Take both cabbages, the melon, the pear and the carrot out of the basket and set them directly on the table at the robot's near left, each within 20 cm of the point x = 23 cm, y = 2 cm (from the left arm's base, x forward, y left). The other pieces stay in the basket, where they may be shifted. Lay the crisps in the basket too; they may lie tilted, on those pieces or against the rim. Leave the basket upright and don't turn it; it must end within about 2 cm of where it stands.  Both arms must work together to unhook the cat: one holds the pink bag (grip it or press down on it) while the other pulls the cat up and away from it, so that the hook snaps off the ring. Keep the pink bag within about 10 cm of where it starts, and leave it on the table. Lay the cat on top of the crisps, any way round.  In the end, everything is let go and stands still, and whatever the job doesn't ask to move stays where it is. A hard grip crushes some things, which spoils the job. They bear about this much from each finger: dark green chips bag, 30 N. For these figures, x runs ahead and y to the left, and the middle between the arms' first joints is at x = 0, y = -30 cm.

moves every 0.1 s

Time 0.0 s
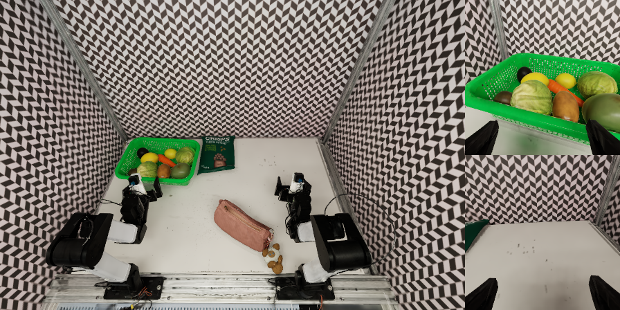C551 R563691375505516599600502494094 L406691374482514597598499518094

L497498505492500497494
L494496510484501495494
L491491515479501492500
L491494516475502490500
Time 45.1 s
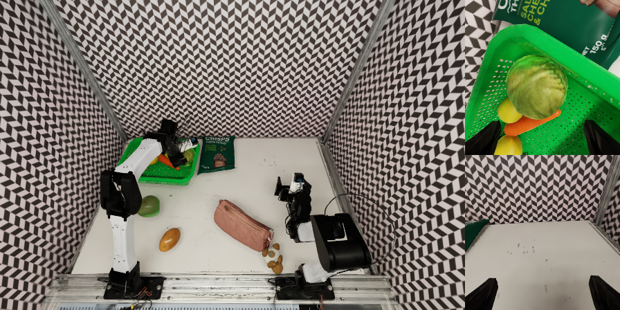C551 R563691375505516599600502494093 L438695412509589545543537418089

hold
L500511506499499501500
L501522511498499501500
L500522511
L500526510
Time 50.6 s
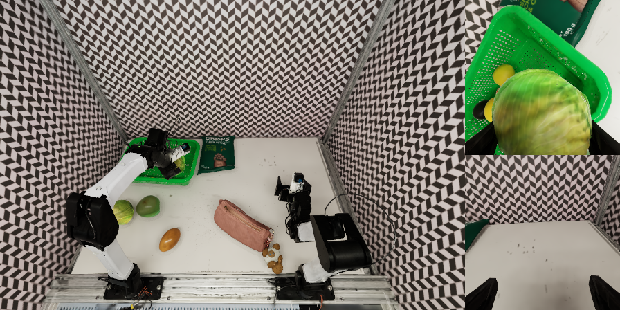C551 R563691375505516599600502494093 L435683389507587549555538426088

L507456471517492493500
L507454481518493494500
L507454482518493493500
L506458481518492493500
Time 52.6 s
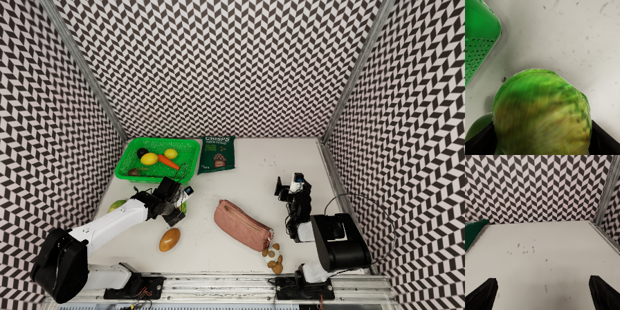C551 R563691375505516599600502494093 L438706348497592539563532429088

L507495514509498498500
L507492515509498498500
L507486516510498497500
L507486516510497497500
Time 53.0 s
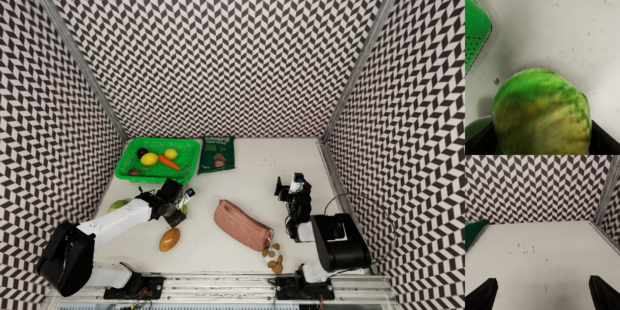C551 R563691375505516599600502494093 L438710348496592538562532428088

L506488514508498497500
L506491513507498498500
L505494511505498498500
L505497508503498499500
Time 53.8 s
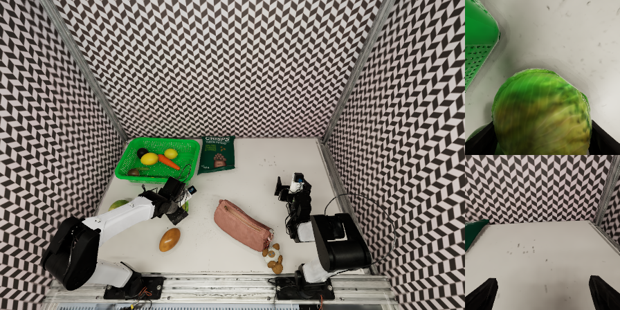C551 R563691375505516599600502494093 L439710352494591541562536430088

L503496499
L502496499501499498514
L503496499501499498506
L503496499501499498500
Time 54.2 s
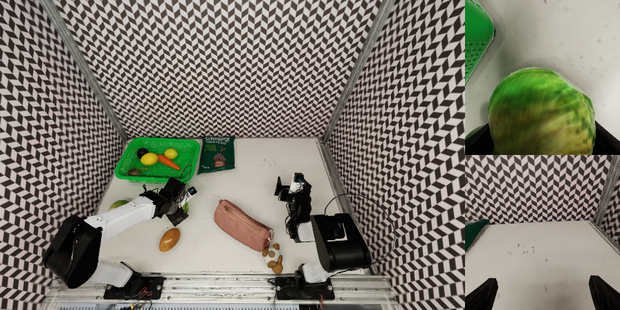C551 R563691375505516599600502494093 L439712351493592539562535429093

L504491501503499497500
L504489504505499496500
L504489504505499497500
L503490504505499497500
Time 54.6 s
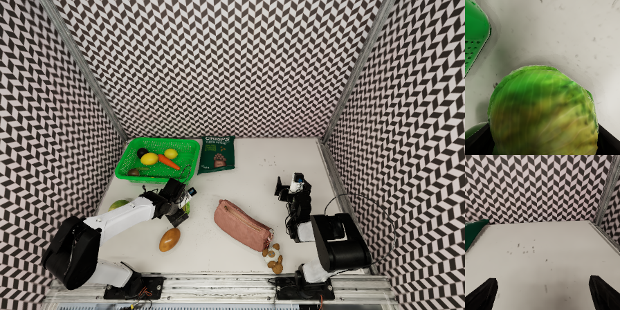C551 R563691375505516599600502494093 L439711350495592539563533430093

L502491506504499498500
L501494506503499499500
L500496505
L500497505
L500497505
L501497505
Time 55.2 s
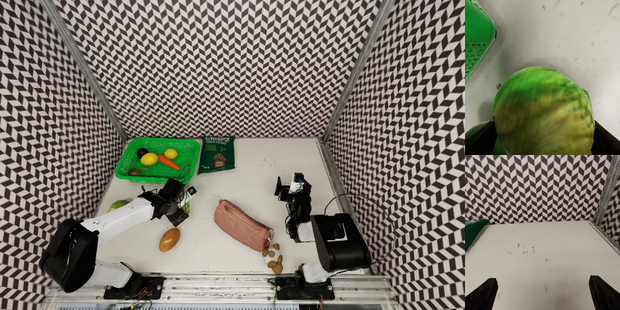C551 R563691375505516599600502494093 L440710351496591540563533430093

L501497504
L501497503
L500497503
L500498502
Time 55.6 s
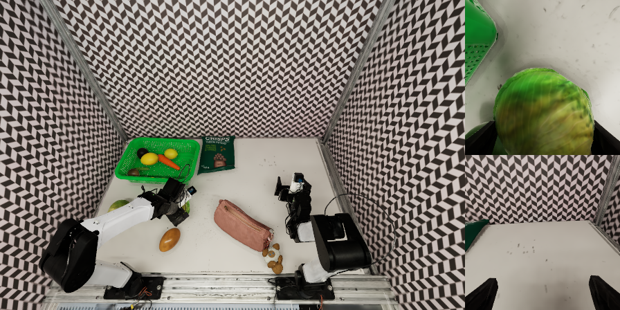C551 R563691375505516599600502494093 L440710351496591541564534431093

L500498502
hold
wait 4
L501480501507500496500
L501459501514500492500
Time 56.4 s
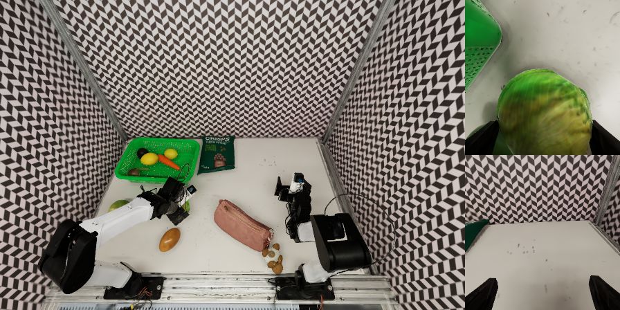C551 R563691375505516599600502494093 L440706352498589545564536432093

L498443509518505492495
L493442515517510494495
L489464525508517503490
L489481532500523509490
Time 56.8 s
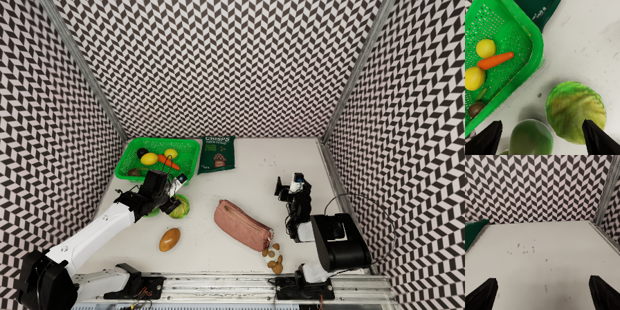C551 R563691375505516599600502494093 L437687359505578562564545437083

L492496534495527513490
L494506532491530515490
L495510528490531516490
L495509527489531516490
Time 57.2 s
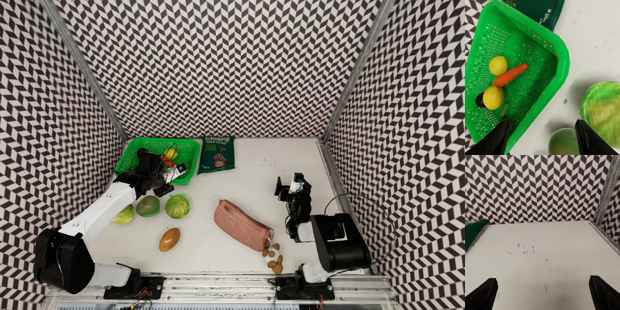C551 R563691375505516599600502494093 L432684373507582557542550424069

L494508527489531516490
L493509527489530516490
L492511526488530515490
L492513525488530515490
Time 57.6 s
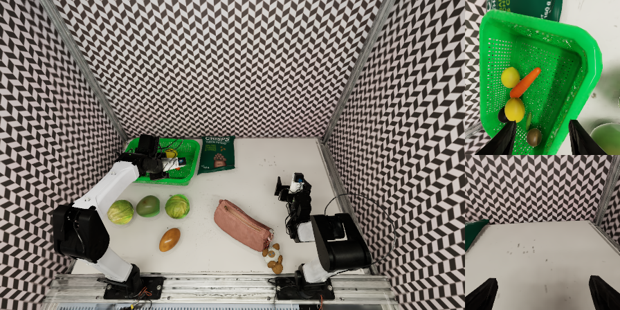C551 R563691375505516599600502494093 L429682386506585552514550415054

L491515525487530515493
L491518524487529515500
L490523524486528515500
L491527521486526514500
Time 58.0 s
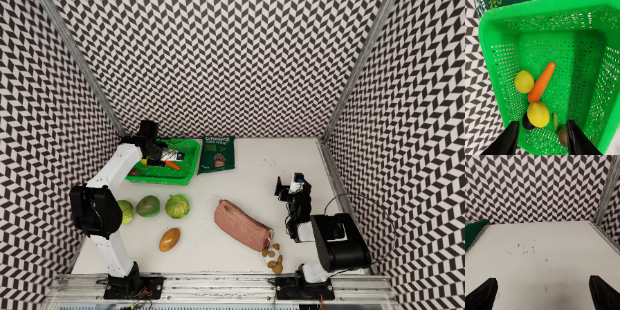C551 R563691375505516599600502494093 L425682399504589546486546412049

L493527512487522511500
L494529505487518508500
L494529502488515507500
L494528503490512505500
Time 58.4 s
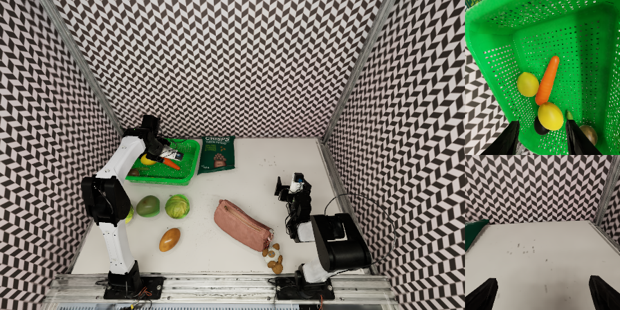C551 R563691375505516599600502494093 L423685405502591541469540414049

L495529502490510504500
L496527500491508504500
L497525500491507503500
L497524499492507503500
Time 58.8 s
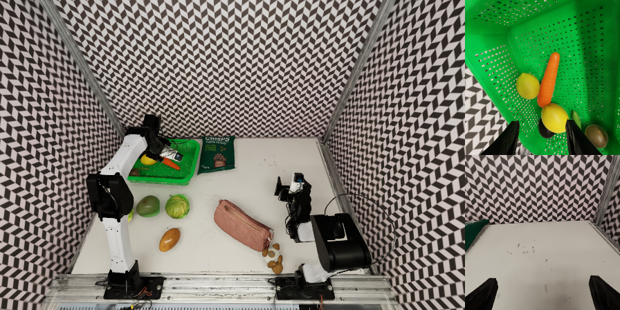C551 R563691375505516599600502494093 L422688408501592539462537415049

L497524499492506502500
L496524499491506502500
L497524498492505502500
L498522496492504501500
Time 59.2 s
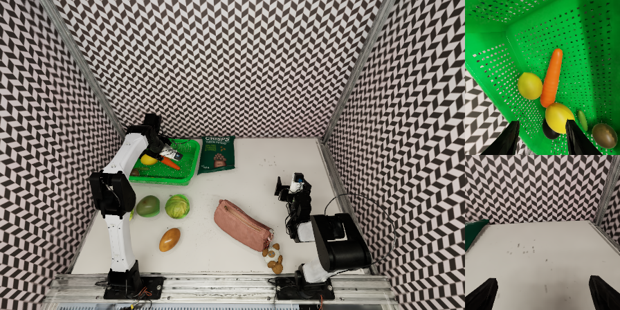C551 R563691375505516599600502494093 L421689410500592539458535416049

L499522492492503500500
L500521492492502500500
L499521492492502500500
L499521492492502500500
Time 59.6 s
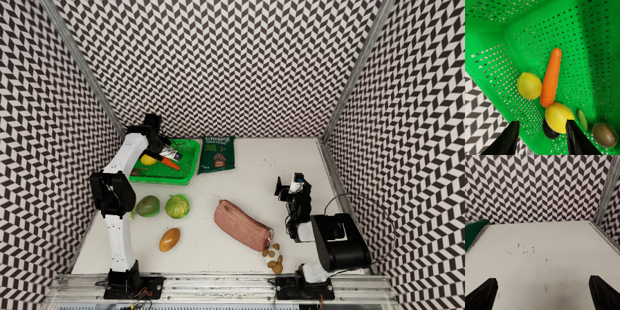C551 R563691375505516599600502494093 L421690410500592538457535417049

L500521492492502499500
L500518493493502499500
L501511495495501499500
L502504497
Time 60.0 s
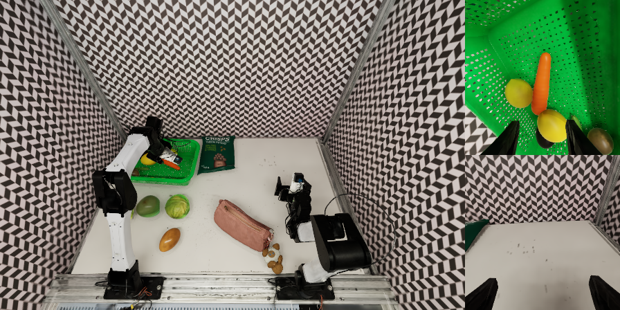C551 R563691375505516599600502494093 L420695408500595532456529415049

L503499499
L503498500
L502498501
hold
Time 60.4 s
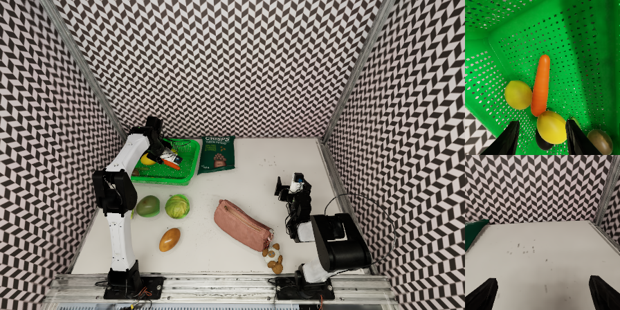C551 R563691375505516599600502494093 L420695408501595532456529415049

hold
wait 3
L500513505
L500526509499500500500
L500538514498500500500
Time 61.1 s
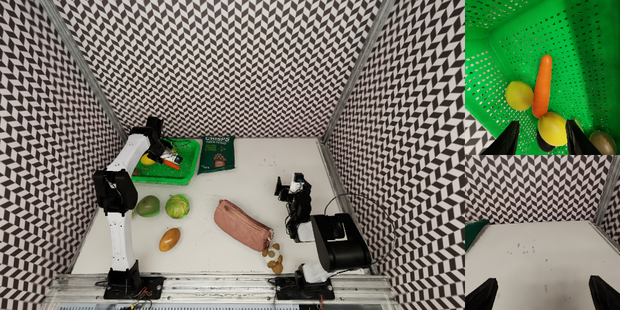C551 R563691375505516599600502494093 L421697409501595532456529415049

L501546515496500500500
L500533512
L500524513
L500515514
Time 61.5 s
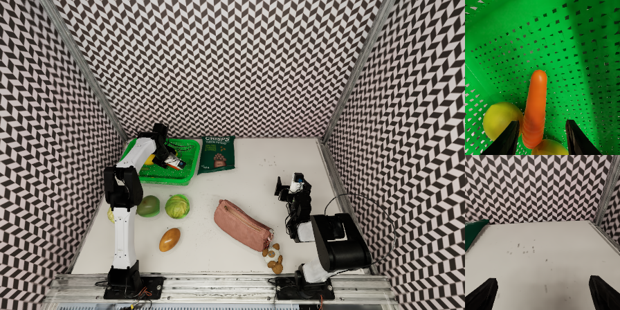C551 R563691375505516599600502494093 L421710412500597526456523413049

L500514515503500500500
L500513512
L499515509
L499513507500500500500
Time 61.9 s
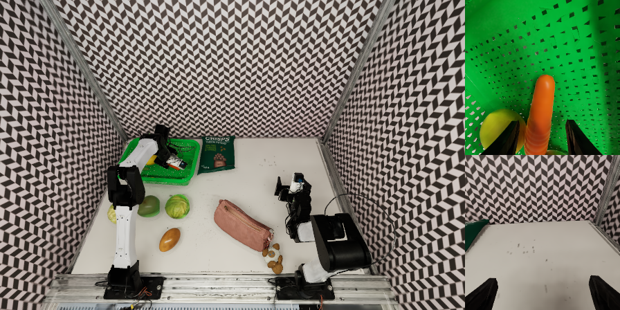C551 R563691375505516599600502494093 L421714414501596526456524413049

L499511508
L499511507
L499508504
L499507504
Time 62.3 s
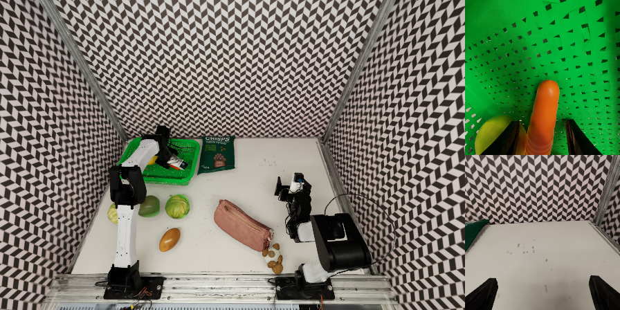C551 R563691375505516599600502494093 L421717415501597526456524413049

L499508505500500500500
L498511505
L498511504
L498509501
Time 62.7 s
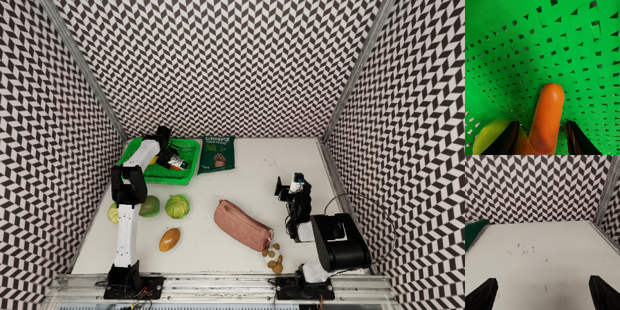C551 R563691375505516599600502494093 L421718416501597526456524413049

L498506501
L498506501499500500495
L498506501499500500495
L498506501499500500490
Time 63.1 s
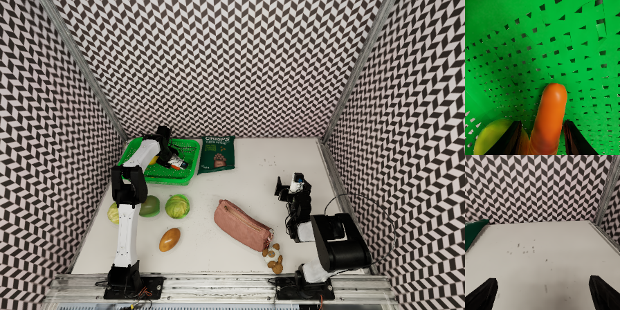C551 R563691375505516599600502494093 L421718417501596526456524414043

L498506499499500500490
L498505499499500500490
L499505499499500500490
L500504499499500500490
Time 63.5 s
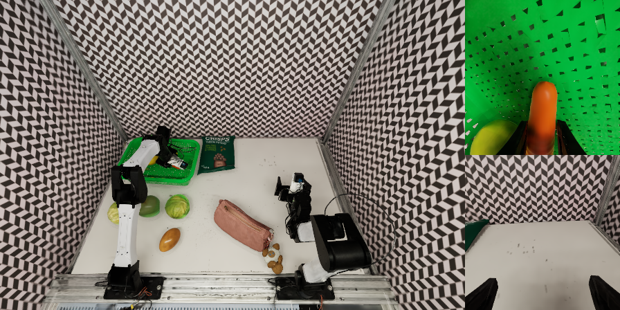C551 R563691375505516599600502494093 L421719417501597526456524413029

L500504500500500500490
L500503500500500500490
L500503499499500500490
L500503499499500500490
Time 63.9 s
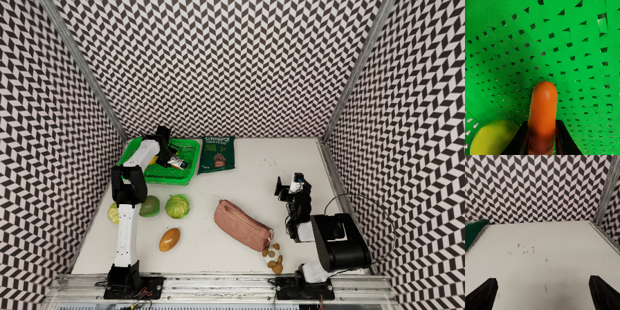C551 R563691375505516599600502494093 L421719417501597526456524413025

L500503499499500500495
L500503499499500500495
L500503499499500500495
L500503499499500500505
L500503499
L500503499
L500503498
L500503498
L500503498
L500503498
L499482497502499500500
L499461496506499500500
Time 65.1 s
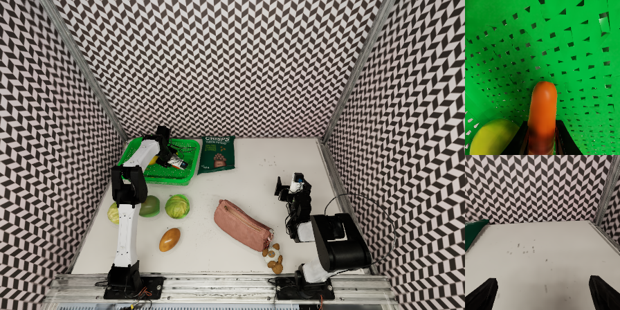C551 R563691375505516599600502494093 L421719417501596526456524414025

L498442494509499500500
L497422494512499500500
L497423499513499500500
L497411500516499500500
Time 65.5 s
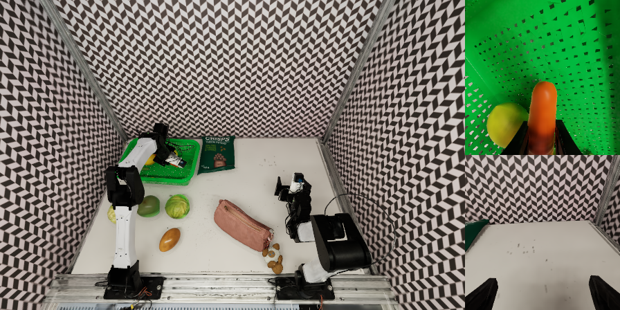C551 R563691375505516599600502494093 L421710415501595530456527414025

L497429499513499500500
L496425495513498500500
L492423481513496500500
L492432481512496500500
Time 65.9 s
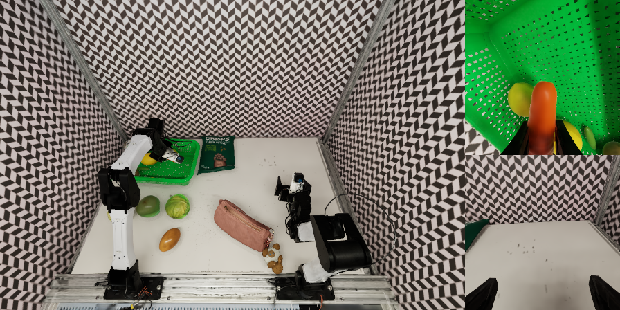C551 R563691375505516599600502494093 L420699413501594535456532416025

L489426471513494500500
L487437469513492500500
L485452460511489500500
L484460459511488500500
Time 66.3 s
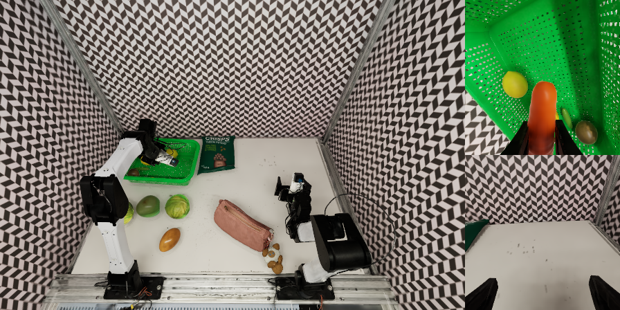C551 R563691375505516599600502494093 L417690400500593536460533414025

L487463475511490501500
L487464477512490501500
L486467474512489501500
L484470462510488501500
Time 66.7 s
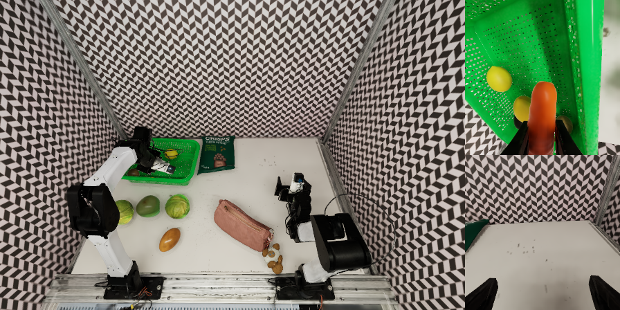C551 R563691375505516599600502494093 L414690389496593536466533412025

L486467472511490501500
L487466475512490501500
L487470472511489501500
L485475462509488501500
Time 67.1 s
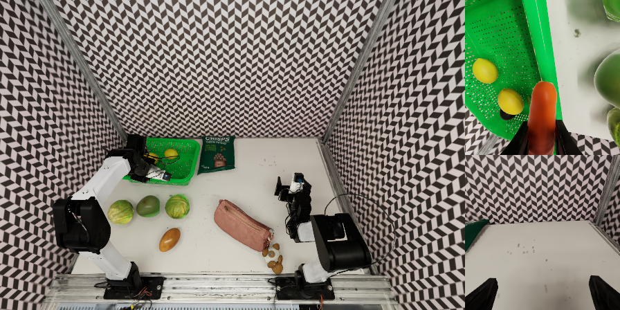C551 R563691375505516599600502494093 L411689379493593537473534410025

L487473471510490501500
L486473471510490501500
L486476469510490501500
L484479460508488501500
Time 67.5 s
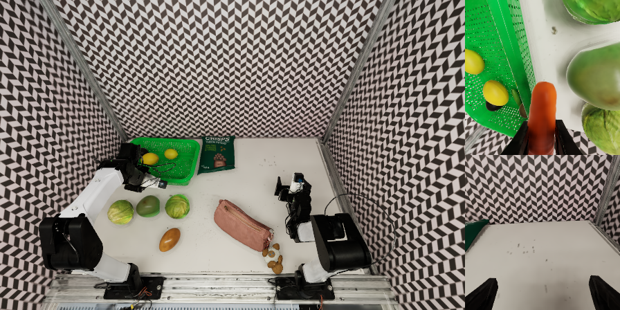C551 R563691375505516599600502494093 L408688368491592537479535409025

L487478470509490501500
L487478469509490501500
L487482465507490501500
L484485456506489501500
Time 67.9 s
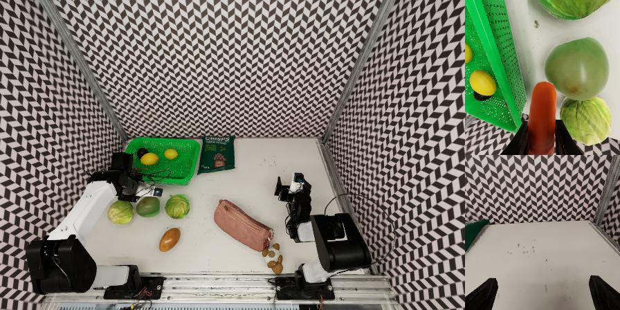C551 R563691375505516599600502494093 L404687357488592538486536408025

L487483466507490502500
L488485465506490502500
L488487462505490502500
L485490454505489501500
